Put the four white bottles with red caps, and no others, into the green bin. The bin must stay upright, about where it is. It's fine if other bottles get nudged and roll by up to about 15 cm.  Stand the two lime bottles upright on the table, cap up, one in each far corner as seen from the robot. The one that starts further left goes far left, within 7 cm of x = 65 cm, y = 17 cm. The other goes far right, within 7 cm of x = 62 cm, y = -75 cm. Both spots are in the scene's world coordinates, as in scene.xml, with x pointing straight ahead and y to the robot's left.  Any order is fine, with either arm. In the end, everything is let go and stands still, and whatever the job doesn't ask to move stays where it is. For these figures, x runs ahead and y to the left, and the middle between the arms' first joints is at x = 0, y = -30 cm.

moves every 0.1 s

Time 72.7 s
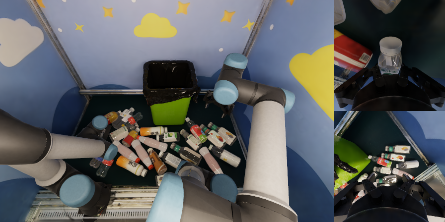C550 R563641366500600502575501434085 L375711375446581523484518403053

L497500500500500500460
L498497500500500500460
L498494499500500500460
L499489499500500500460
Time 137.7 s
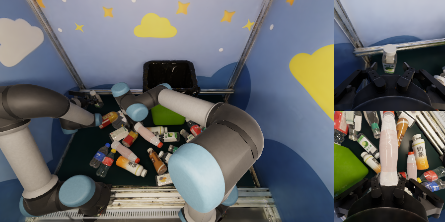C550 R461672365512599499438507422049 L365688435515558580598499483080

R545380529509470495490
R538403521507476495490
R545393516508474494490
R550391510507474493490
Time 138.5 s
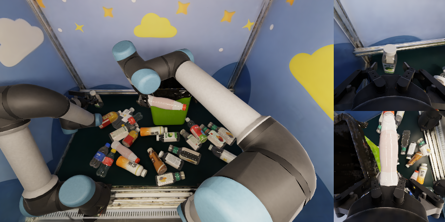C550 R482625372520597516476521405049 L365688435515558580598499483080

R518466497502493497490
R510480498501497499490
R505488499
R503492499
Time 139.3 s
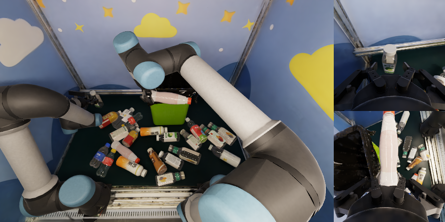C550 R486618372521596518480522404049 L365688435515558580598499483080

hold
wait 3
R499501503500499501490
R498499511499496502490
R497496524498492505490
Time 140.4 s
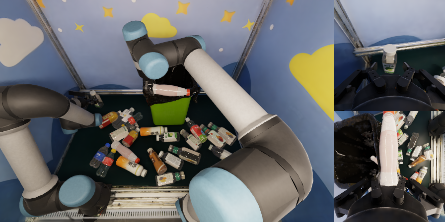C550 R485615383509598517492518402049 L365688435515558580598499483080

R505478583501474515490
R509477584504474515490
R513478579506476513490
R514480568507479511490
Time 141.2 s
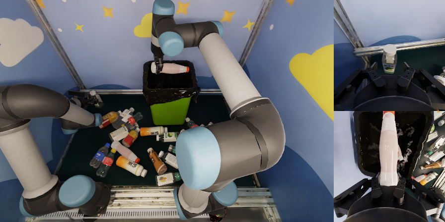C550 R489606412486596522519525405049 L365688435515558580598499483080

R501500506
R501501504
R500501502
R500501502
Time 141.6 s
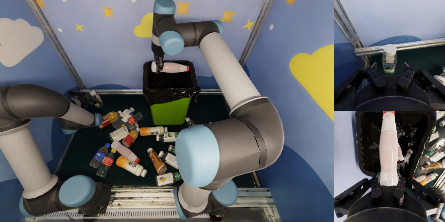C550 R489606413486596522519525405049 L365688435515558580598499483080

hold
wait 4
R499517504497498500490
R497560515487492500490
R495618525475484501490
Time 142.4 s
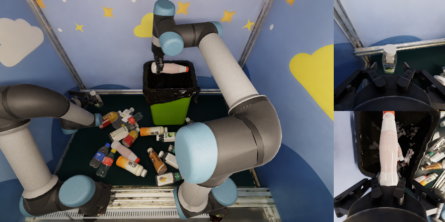C550 R489611415485597519522522405049 L365688435515558580598499483080

R496611522476485501490
R497652521468480505490
R498619512475485505490
R500645506469483508490
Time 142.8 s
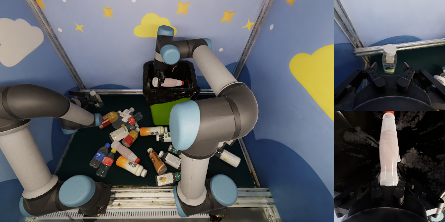C550 R488642421482598495535501406049 L365688435515558580598499483080

R501611501476487507490
R502621494474487509490
R502604491477489509490
R502578491483492507490
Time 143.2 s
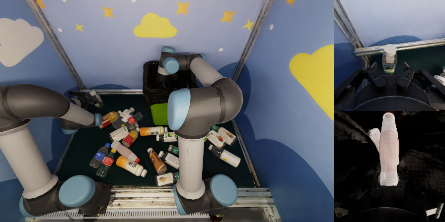C550 R488669421477594473546485412049 L365688435515558580598499483080

R501552492488495505490
R501530494493498503490
R501516495496499502490
R500509496
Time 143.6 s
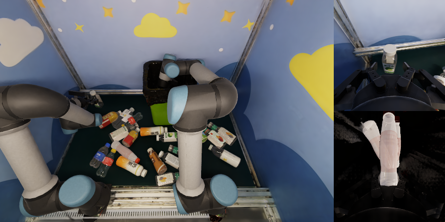C550 R488678420475591466549481415049 L365688435515558580598499483080

R500505496
R500503497
R500501498
hold
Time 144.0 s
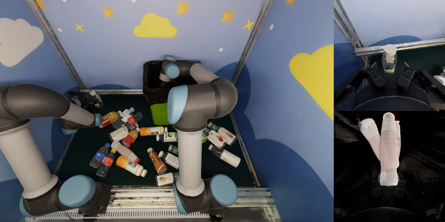C550 R488679420475590464549480415049 L365688435515558580598499483080

hold
R500498500500500499522
R500497500500500499522
R500494500500500499522
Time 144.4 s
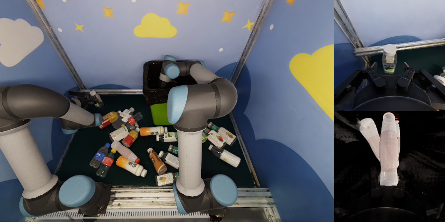C550 R488679419475590464549480415049 L365688435515558580598499483080

R500491501501500500522
R499491501501500500522
R499492502501500500508
R499493502
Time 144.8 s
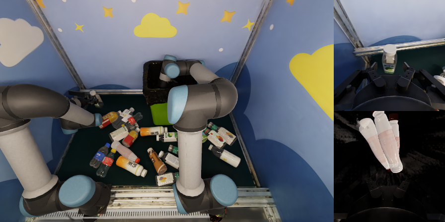C550 R489679419475590464549479415071 L365688435515558580598499483080

R499494502
R499495502
R499495502
R499495502
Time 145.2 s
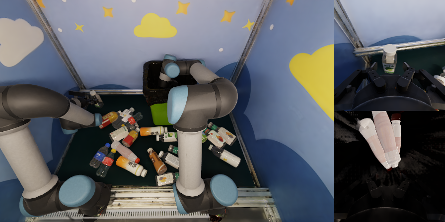C550 R489678419475590464549479415072 L365688435515558580598499483080

R499496502
R499497501
hold
hold
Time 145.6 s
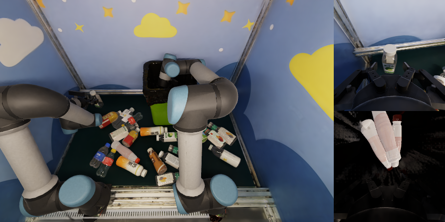C550 R488677420475590465549480415072 L365688435515558580598499483080

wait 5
R500490500502499500500
R500458498508497500500
R501412493517493499500
R503360483528489499500
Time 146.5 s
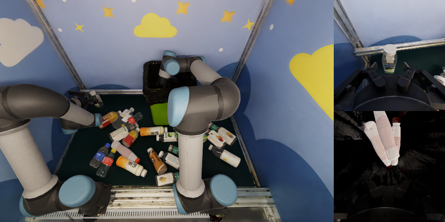C550 R488668419476592469551485415072 L365688435515558580598499483080

R503375484525490499500
R506344468531488498500
R505381472524491499500
R509355453530490498500
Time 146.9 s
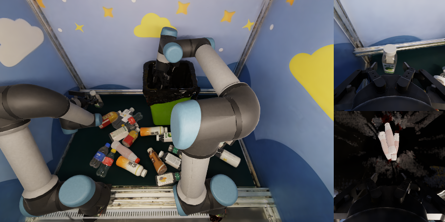C550 R489635414479597489558503419072 L365688435515558580598499483080

R507389461523492498500
R512366442528491498500
R510398453521493498500
R515385438525493498500
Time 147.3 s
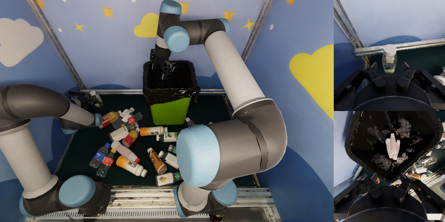C550 R491606402481598508564519425072 L365688435515558580598499483080

R517388432525493498500
R514412444520494498500
R512429452516495498500
R508455468510497499500
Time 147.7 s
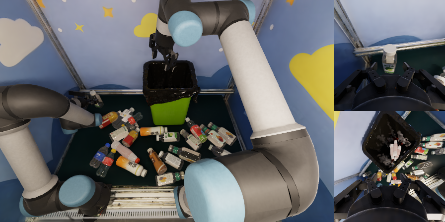C550 R495584389482595524568530433072 L365688435515558580598499483080

R505474481506498499500
R503486490503499500500
R501493495
R501496498
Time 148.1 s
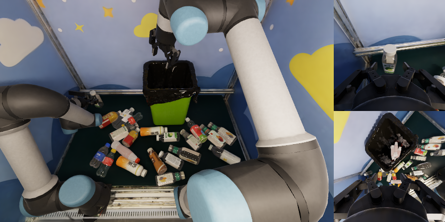C550 R496579385482594527569532435072 L365688435515558580598499483080

R500498499
hold
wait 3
R494508503500497499500
R477530508499489497500
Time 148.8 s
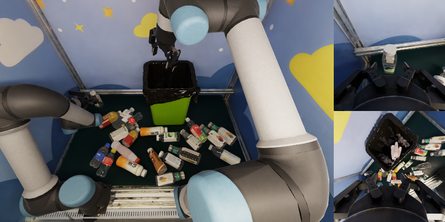C550 R495579385482594528569533436072 L365688435515558580598499483080

R451565511498477493500
R421608509496463489500
R430598506496467490500
R410630492495457488500
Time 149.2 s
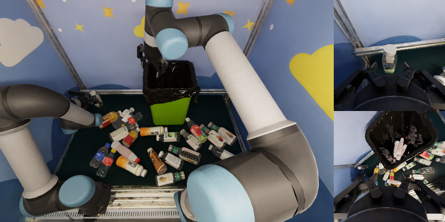C550 R481597388482596522584526453072 L365688435515558580598499483080

R431602489496467490500
R414634470495457488500
R434605472496467490500
R421638448496456488500
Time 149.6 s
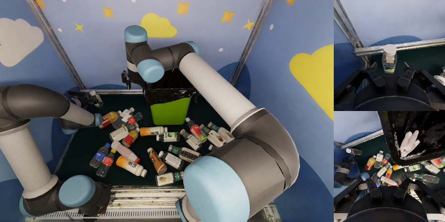C550 R463624383485598513597517481072 L365688435515558580598499483080

R440608455497466491500
R433636431496456489500
R452605443497466491500
R451625421496459489500
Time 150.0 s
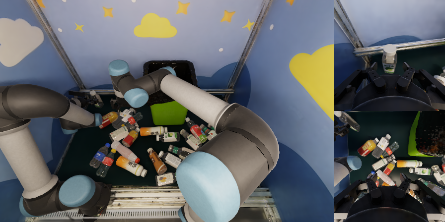C550 R447652370490599507599510513072 L365688435515558580598499483080

R466596437497469491500
R469607422496464490500
R480580440497474493500
R484582435497472493500
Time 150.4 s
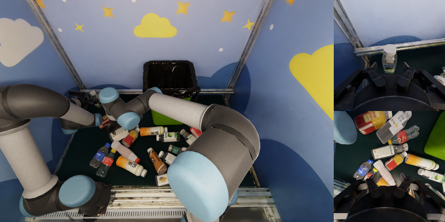C550 R439675354495600502592504539072 L365688435515558580598499483080

R490568444498477494500
R495551458498483495500
R498534471499489496500
R500521483499494498500
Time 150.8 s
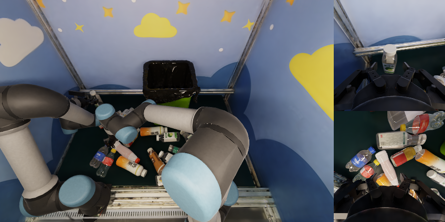C550 R437687344499600500585501553072 L365688435515558580598499483080

R501512490500497498500
R502508495
R502506496
R502505498
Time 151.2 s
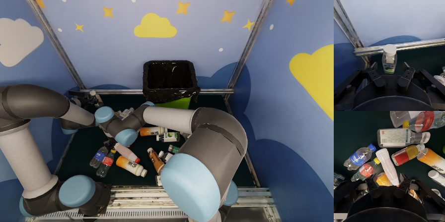C550 R437689342500600500584500554072 L365688435515558580598499483080

R502503499
R501502499
hold
hold
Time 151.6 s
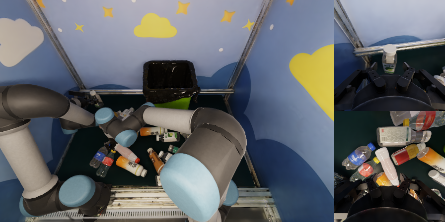C550 R437690342500600500584499554072 L365688435515558580598499483080

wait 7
R500505501500498501509
R500511502500496501509
R500517502500494500509
R501521502499493500509
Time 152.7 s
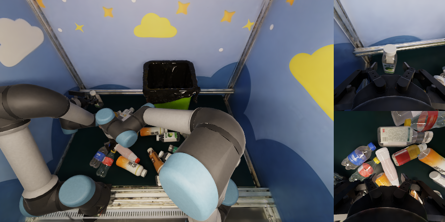C550 R437691342500600500583500556079 L365688435515558580598499483080

R501524501499494500500
R501526501499496500500
R501527501
R501527501
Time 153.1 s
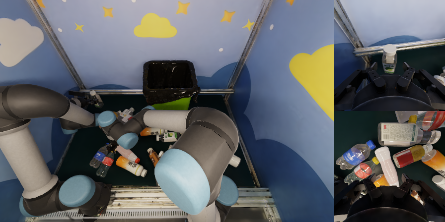C550 R437697342499600500580501560081 L365688435515558580598499483080

R501527501
R501527501
R501527501
R501527501
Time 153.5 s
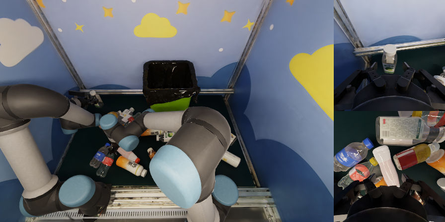C550 R436703342499600500580501560081 L365688435515558580598499483080

R502526501
R502524500
R502521500
R502518500
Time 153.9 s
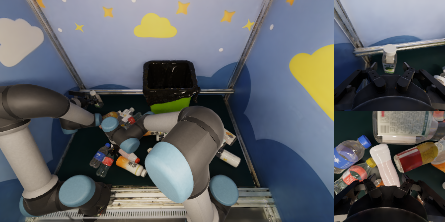C550 R436708342499600500580501560081 L365688435515558580598499483080

R502513500500493499486
R502509500500486499486
R502506500500480499486
R501505500500476499490
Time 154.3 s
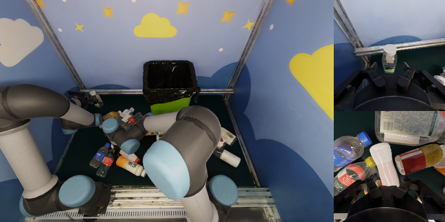C550 R436710342500600500575500567070 L365688435515558580598499483080

R501504500500474500495
R501503500500473500500
R501503500500479500500
R501504500500485500500
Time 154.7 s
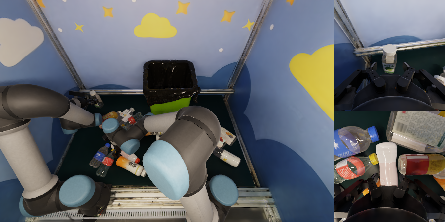C550 R436710343500600500559500580067 L365688435515558580598499483080

R501505500500491500460
R501506500500496500460
R502504500500498499460
R502503500
